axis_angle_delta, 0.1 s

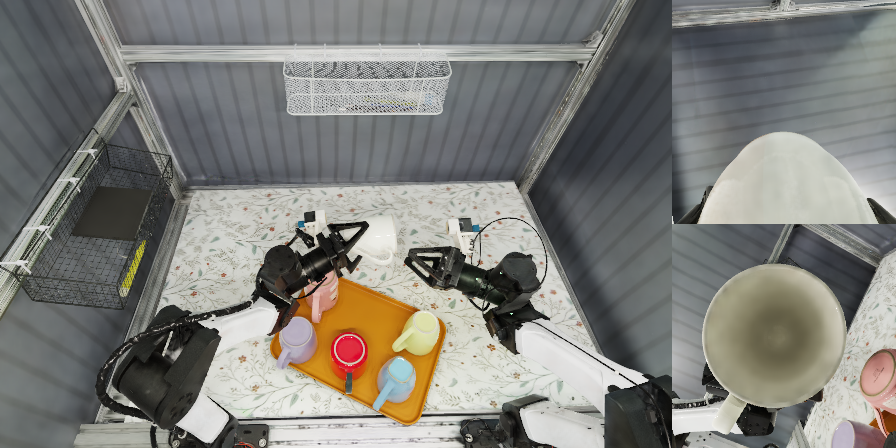R 282 -99 272, 41 91 7, 41 -12 -90, 97. L 329 -2 285, 46 -87 19, -15 14 98, 77. Camera -118 60 882, 63 -1 -78, -2 -100 -1

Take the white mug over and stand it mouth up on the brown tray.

right position: -0.1 0.0 0.2; rotation: 0.13 -0.99 -0.03 0.4
left position: 0.0 -0.1 -0.3; rotation: 0.68 0.70 -0.19 0.8; gripper: 3.6
